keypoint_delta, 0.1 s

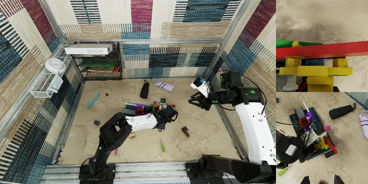R 275 536 385, -60 68 43, 60 2 80, 32. L 173 779 435, 28 72 64, 96 -21 -19, 27. Camera 863, -1 78 63, 100 1 0

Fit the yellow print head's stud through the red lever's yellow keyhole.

R500500500497500496502500503 L506501495474510505483498503
